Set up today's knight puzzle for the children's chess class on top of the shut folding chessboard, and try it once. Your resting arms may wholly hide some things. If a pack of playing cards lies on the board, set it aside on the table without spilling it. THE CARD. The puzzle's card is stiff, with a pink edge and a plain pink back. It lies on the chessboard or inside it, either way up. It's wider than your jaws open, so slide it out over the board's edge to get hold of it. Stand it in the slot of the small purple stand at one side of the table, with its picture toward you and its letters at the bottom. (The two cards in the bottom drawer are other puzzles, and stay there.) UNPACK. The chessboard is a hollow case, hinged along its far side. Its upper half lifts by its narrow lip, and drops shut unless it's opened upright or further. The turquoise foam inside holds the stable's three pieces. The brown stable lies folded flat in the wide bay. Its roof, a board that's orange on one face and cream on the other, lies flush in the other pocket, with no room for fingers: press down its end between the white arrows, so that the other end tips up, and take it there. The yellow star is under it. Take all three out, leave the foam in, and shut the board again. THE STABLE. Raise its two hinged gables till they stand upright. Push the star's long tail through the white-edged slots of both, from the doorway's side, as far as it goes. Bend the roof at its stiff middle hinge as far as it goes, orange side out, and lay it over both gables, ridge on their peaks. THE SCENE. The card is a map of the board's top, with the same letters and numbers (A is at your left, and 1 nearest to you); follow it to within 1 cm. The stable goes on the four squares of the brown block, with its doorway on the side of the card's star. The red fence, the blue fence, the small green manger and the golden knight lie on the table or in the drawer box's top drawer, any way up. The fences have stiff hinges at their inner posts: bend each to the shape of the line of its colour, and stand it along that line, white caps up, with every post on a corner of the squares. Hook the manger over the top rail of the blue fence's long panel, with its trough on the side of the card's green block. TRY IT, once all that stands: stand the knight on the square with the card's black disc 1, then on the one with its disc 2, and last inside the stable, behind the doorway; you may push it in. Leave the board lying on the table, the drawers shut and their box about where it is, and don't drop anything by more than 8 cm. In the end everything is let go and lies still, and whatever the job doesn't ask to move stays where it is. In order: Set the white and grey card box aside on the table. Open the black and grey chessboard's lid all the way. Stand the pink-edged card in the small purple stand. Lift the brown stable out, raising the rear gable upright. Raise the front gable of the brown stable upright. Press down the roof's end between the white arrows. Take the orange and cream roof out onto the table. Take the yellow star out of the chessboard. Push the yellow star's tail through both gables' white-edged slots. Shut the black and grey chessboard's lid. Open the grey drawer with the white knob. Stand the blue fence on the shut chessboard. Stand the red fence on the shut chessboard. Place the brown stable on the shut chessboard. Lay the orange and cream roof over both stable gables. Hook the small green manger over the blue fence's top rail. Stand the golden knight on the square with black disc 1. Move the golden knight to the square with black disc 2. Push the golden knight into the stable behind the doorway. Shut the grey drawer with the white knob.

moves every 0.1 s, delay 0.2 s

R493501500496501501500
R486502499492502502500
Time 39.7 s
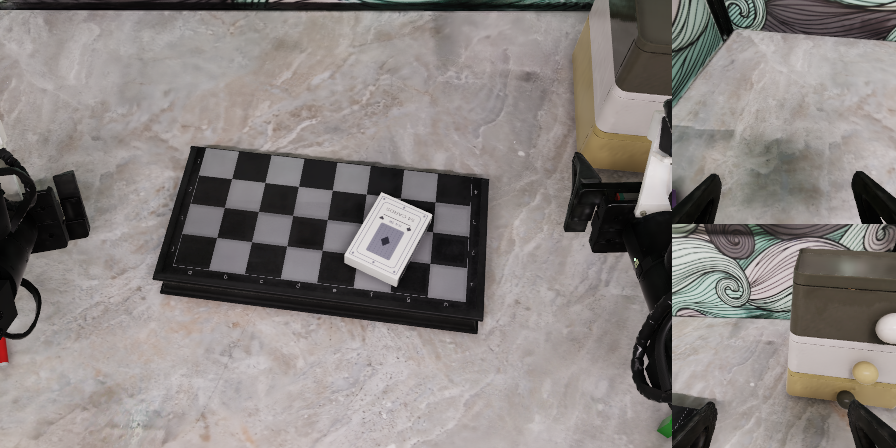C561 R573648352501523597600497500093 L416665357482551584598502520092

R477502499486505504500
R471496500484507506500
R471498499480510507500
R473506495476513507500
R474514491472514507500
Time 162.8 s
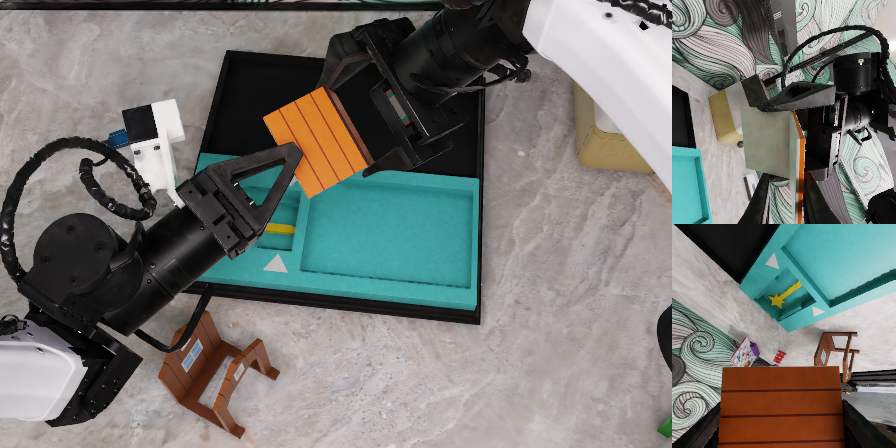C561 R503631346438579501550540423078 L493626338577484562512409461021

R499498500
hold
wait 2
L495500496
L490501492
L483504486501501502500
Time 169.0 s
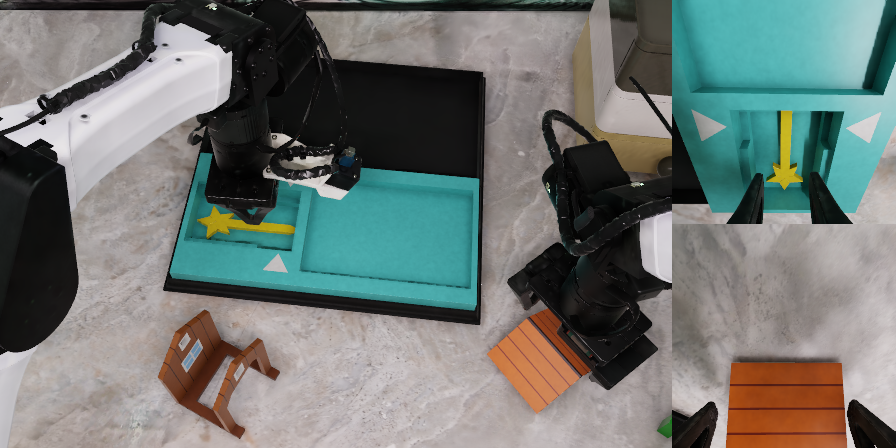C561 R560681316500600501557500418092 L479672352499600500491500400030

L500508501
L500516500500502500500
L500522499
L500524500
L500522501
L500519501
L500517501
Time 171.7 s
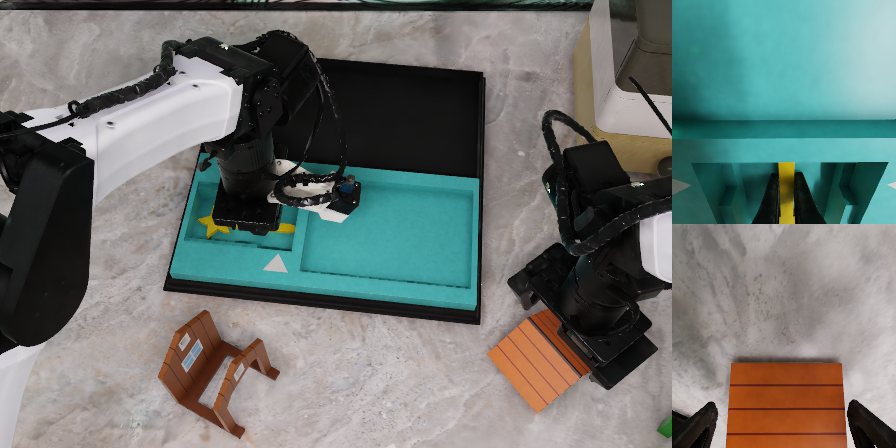C561 R560681316500600500557500418092 L479684352499600501489501401009

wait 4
R500497499 L499493499
R500495500 L499487499
R500493500 L499478499
R500490502 L499469499
R499488503 L501451500500498499492
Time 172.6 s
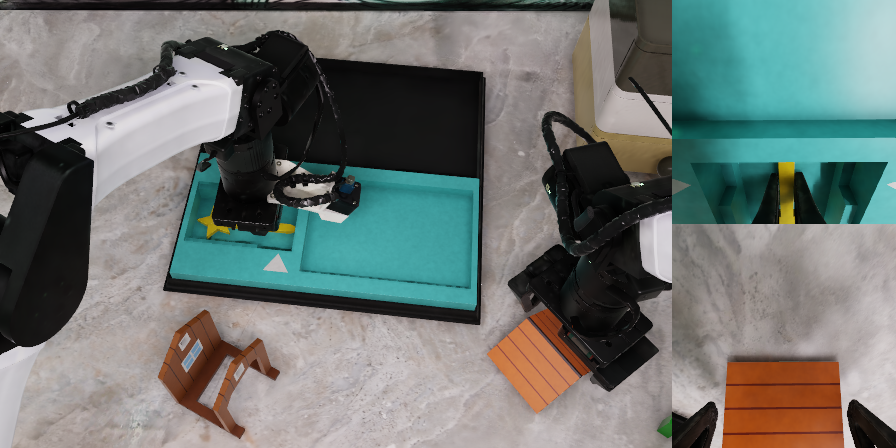C561 R561681315500600499557499418092 L479684351499600500488500401009

R498486506 L504436503502496498492
R498481507503500501500 L507431495499483495492
R498476508504500501500 L508432485495471492492
R498472508504500501500 L509440475491460489492
R498470507504500501500 L511445472490455488492
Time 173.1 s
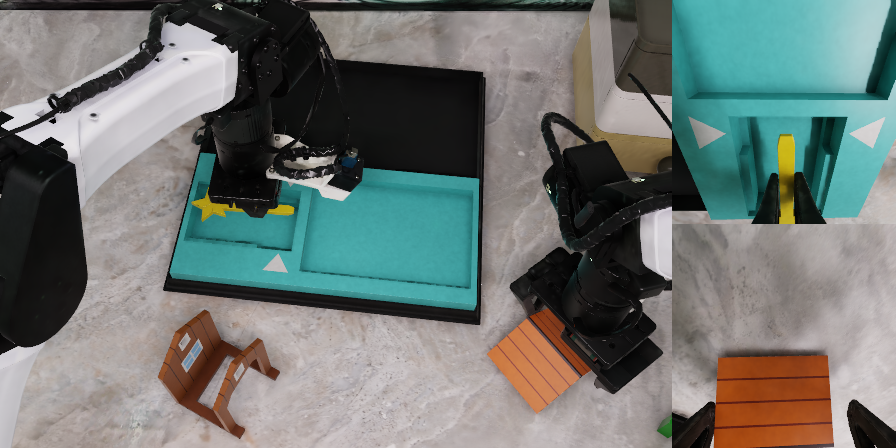C561 R561679314501600496557496418092 L480670351500600497497497400009

R499470506504500501500 L513450473490452487492
R499471504503500501500 L514455474490451487492
R499470503503500501500 L514461473489450487492
R499470503503500501500 L515465475489450486492
R499469503503500501500 L517467479490450486492
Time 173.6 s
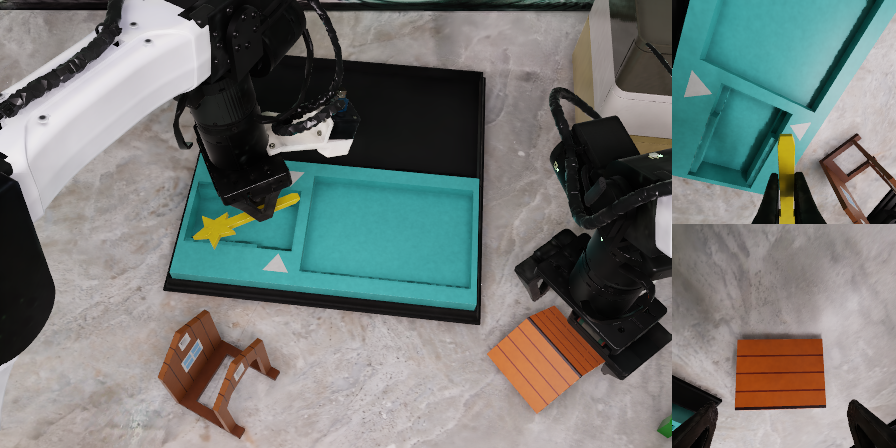C561 R561671315501600497557498418092 L483659340514598486546481413009

R499468502503500501500 L520467483492450485492
R499468502 L521469485493450485492
R499468502 L523470486493450485492
R491467500506496504496 L524472487493450484492
R483466497509492507500 L524474490493450484492
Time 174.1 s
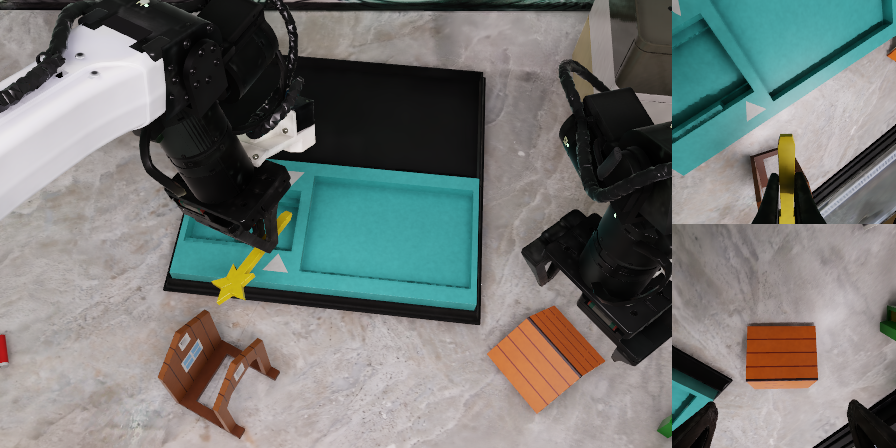C561 R560662315501600498557498418092 L485655329531594485583465457009

R466465493516485515485 L523478491493450484492
R450464491522478521487 L523479494494449484492
R440468490526474526481 L522483496495453484492
R436473491527473528488 L522484500496456484492
R434477495528472529482 L519488506499464486492
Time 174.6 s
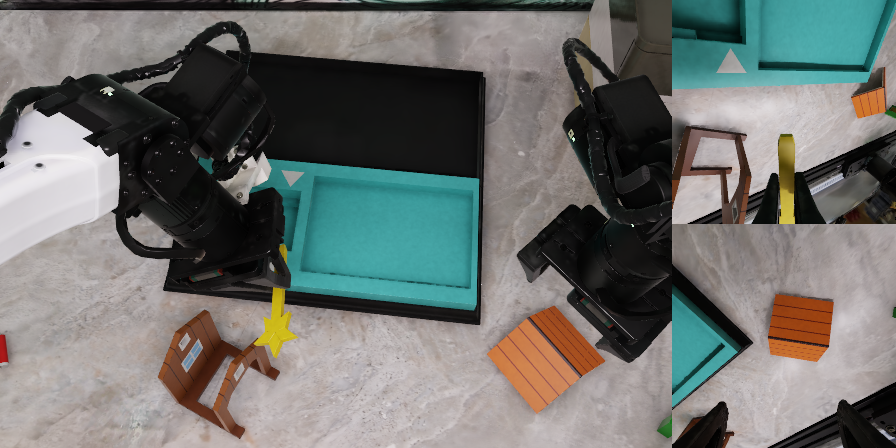C561 R550652311486598513569520431071 L489655318545589495589456512009

R431479498530472530487 L516491510500470489492
R430481499531472531481 L513491514503478491492
R430481500532472532488 L511489515505484492492
R432480502531474531484 L509484515506489493492
R434477504531475531490 L508480515507492494492
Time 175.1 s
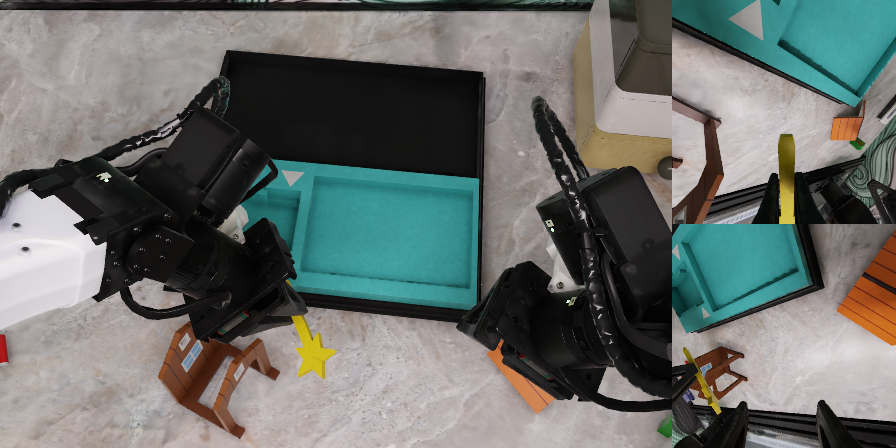C561 R529652304452583528576555466042 L492660315551586503577453542009

R441474505529478529489 L508478514507495494492
R447471505528481528494 L507479512507496495492
R458470506523485523494 L506480511507497495492
R466470506519488519500 L506480510506497495492
R475470507515491515500 L505482509506498496492
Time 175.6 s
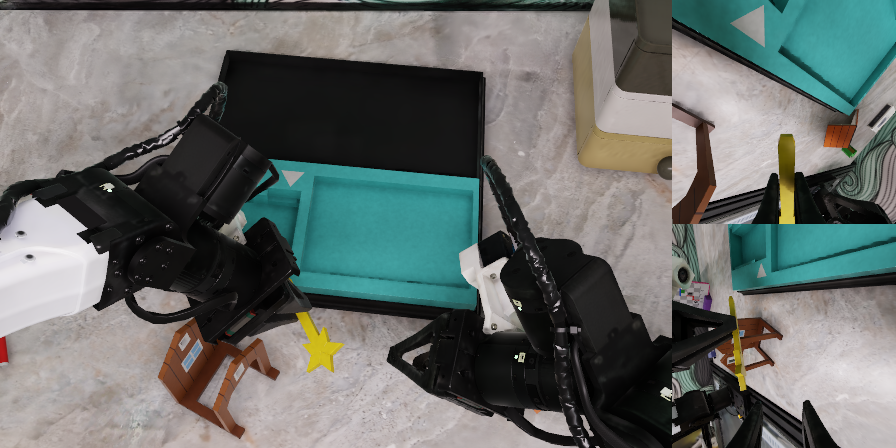C561 R513656302428563530565576498026 L493660316552585506575451545009

R481472505513493513500 L504487507504498497492
R486477502510495510500 L503492505503499499492
R489480501508495508500 L503495504
R486483502507496507500 L502496503
R482486503507496507500 L501497502
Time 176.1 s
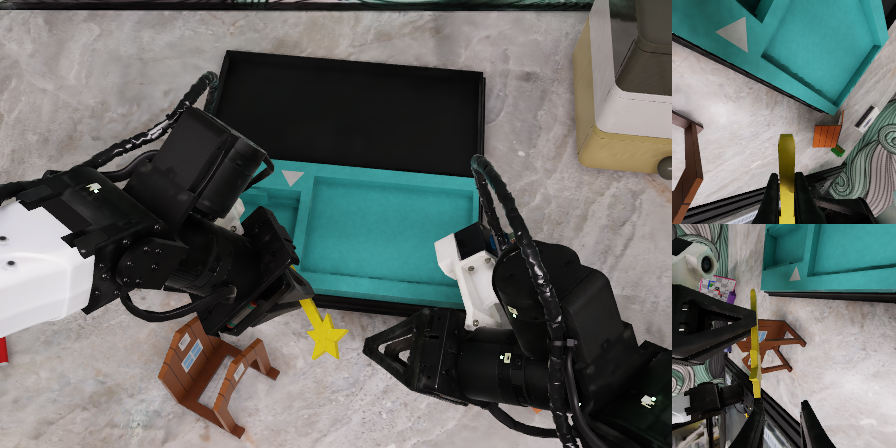C561 R509653304423555532560580506025 L494656318555583511572447544009

R479490505506497507500
R479492507506498506500
R480492510506499506500
R479490511506500506500
R480488512506501507500
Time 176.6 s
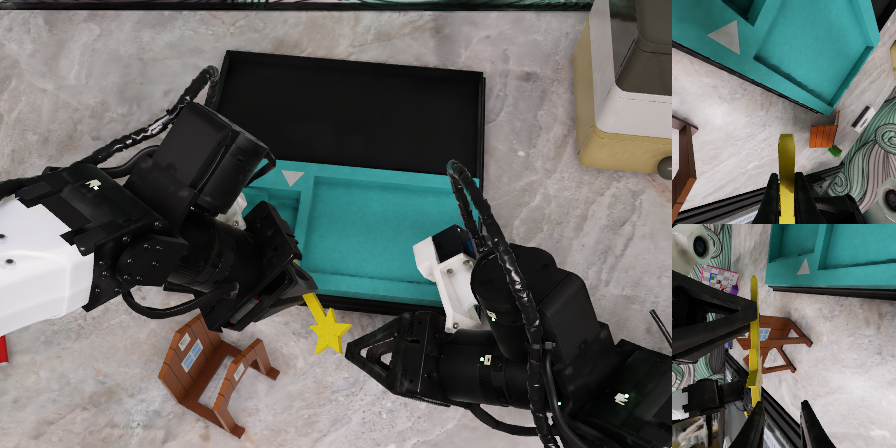C561 R505655304421555529559580509025 L494655319555583512572446544009

R480486512506501507500
R482482512506501508500
R484480511506501508500
R486477510506501508500
R488477509506500507500
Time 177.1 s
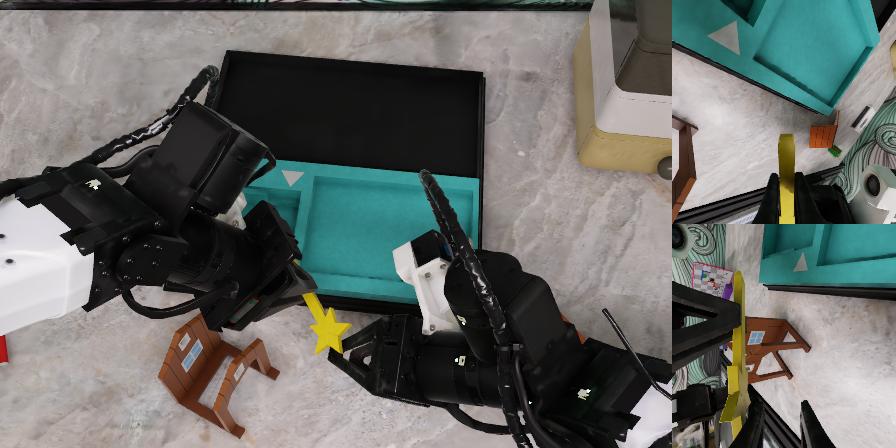C561 R501659305422555529560580509025 L494655319555583512572446544009

R489477509506500507500
R488477508506500507500
R489477508506500507500
R489478508506500507500
R489479507506499507500 L500502499
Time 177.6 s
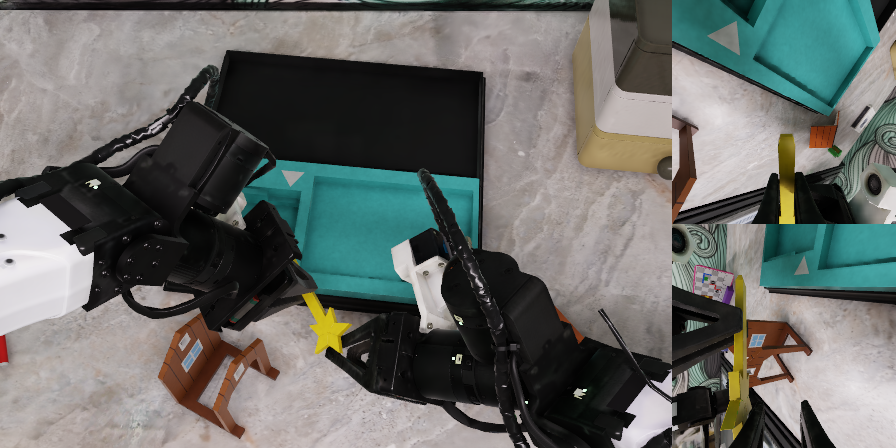C561 R501659306422555530560580509024 L494655319555583513572446544009

R490479506505499507500 L500502498
R490480505505499507500 L500503498
R491481505505499507500 L501503498
R491482505505499506500 L501504497
R492482504505499506500 L501504497
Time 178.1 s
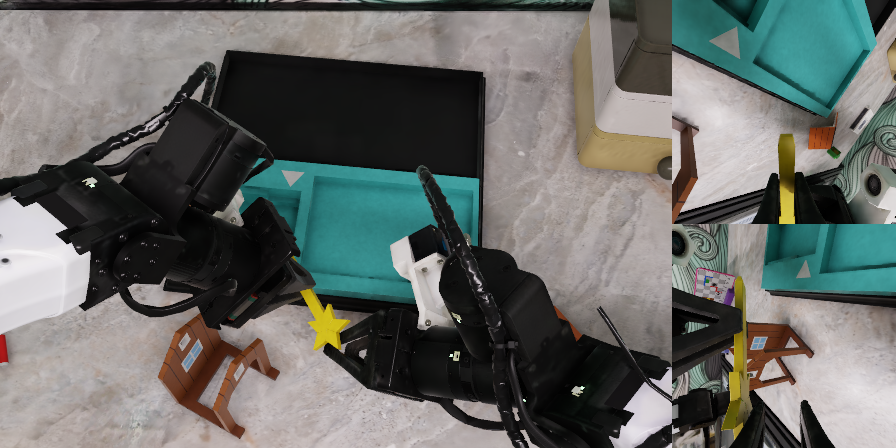C561 R501658306422554530559580508024 L494654320555583514571445544009

R492483504505499506500 L501504497
R492483504505499505500 L501504497
R493485503504499505500 L502505497
R494486503504499504500 L502506496
R494487502503499504500 L502507496
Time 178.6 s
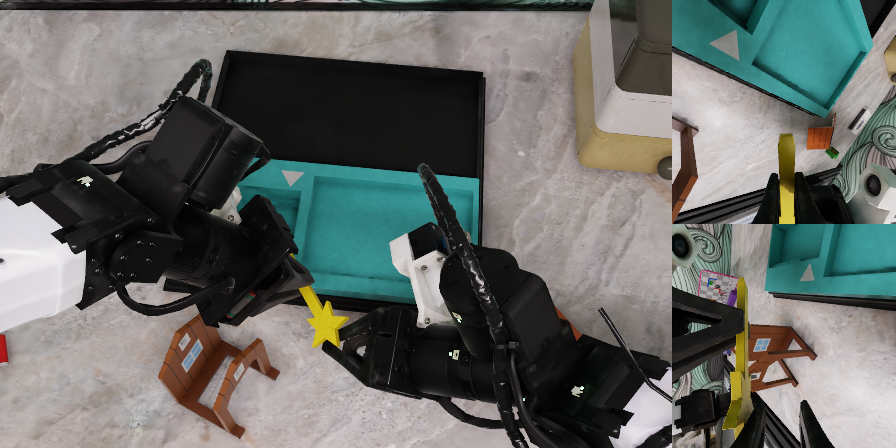C561 R500657307421553531558581509024 L494654320555582515571445544009

R494487502503498504500 L502507496
R494487502503498504500 L502507496
R494487502503498504500 L502507495
R494487502503498504500 L502507495
R494487502503498504500 L503507495
R494488502503498504500 L503508495498502500492
R494488502503498504500 L503508495497502500492
R494488502503498504500 L503508495497502500492
R494488502503498504500 L503508495498502500492
R495488502503498504500 L503508495498502501492
R495488501503498504500 L503508495498502501492
R495488501503499504500 L503508495498502501492
R495489501503498504500 L503508495498502501492
R495489501503498504500 L503508495498502501492
R495489501503498504500 L503508495498502501492
R495489501503499504500 L503508495498502501492
R495489501503499504500 L503508495498502501492
R495489502503499504500 L503508495498502501492
R495489501503499504500 L503508495498502501492
R495489501503499504500 L503508495498502501492
R495489501503499504476 L503508495498502501492
R495489501503499504476 L503508495498502501492
R499495501502500501492 L503508494497502501492
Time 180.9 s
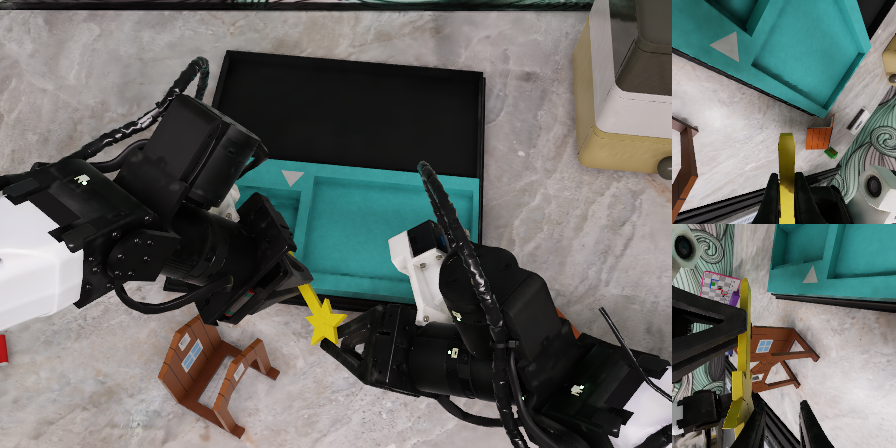C561 R499655307420551531556582511008 L493653320555582515571444544009

R503500501 L503509494497502501492
R503500501 L503509494497502501492
R503500501 L503509494497502501492
R503501501 L503509494497502501492
R502501501 L502509493497502501492
R502501501 L502509493497502501492
R502501501 L502510493497502501492
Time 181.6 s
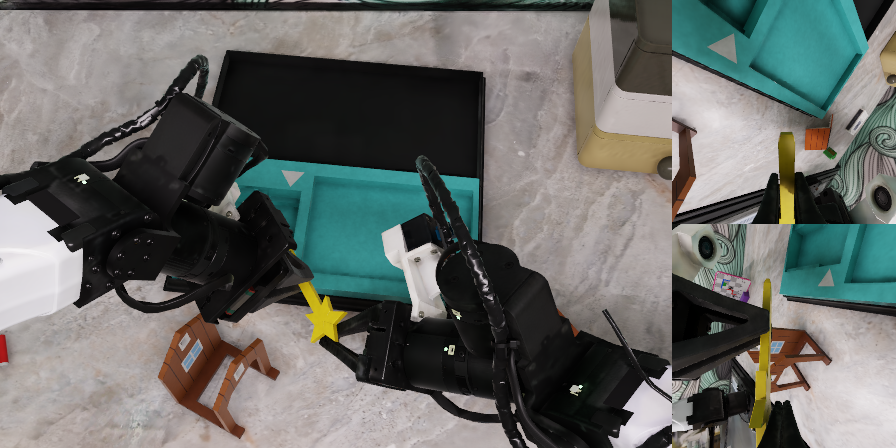C561 R498653307419549532555583513000 L494653321556582516570444544009

R502501501 L502510493497502501492
R502502500 L502510493497502501492
R502502500 L502510493497502501492
R502502500 L502510492497502501492
R501502499 L501510492496502502492
R501503499 L501511492496502502492
R501503499 L501511491496502502492
R501503499 L501511491496502502492
